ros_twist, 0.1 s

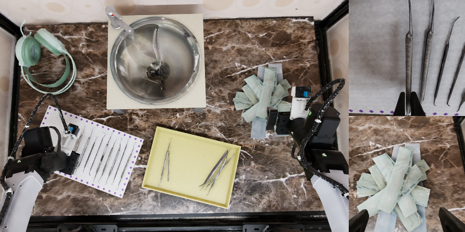R 401 -332 115, 63 0 -78, 1 -100 1, 94. L 257 366 33, 7 0 -100, -34 -94 -3, 6. Camera 282 2 885, 13 1 -99, -1 -100 -2

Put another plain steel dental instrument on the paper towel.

right_twist: {linear: {x: 0.000, y: 0.000, z: 0.000}, angular: {x: 0.00, y: 0.00, z: 0.00}}
right_gripper: {position: 0.094}
left_twist: {linear: {x: 0.001, y: 0.003, z: -0.023}, angular: {x: 0.00, y: 0.00, z: 0.00}}
left_gripper: {position: 0.000}
